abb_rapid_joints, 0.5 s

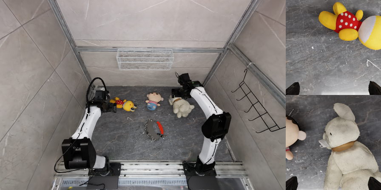R joints 13 114 110 -60 7 11, 472 -216 203, 45 -1 -89, 0 -100 1, 93. L joints 2 84 68 -45 1 2, 365 314 178, 49 0 -87, 0 -100 0, 92. Camera -96 75 905, 63 -1 -78, 0 -100 1
T_ROB_R: MoveAbsJ [12.7,114.1,110.2,-60.2,6.8,10.6], vmax, fine, tool0;
T_ROB_R: g_MoveTo 92.6;
T_ROB_L: MoveAbsJ [2.0,83.9,68.1,-45.0,0.7,1.6], vmax, fine, tool0;
T_ROB_L: g_MoveTo 92.4;

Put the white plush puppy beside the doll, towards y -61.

T_ROB_R: MoveAbsJ [12.7,113.6,109.7,-60.0,6.8,10.0], vmax, fine, tool0;
T_ROB_R: g_MoveTo 93.3;
T_ROB_L: g_MoveTo 93.4;
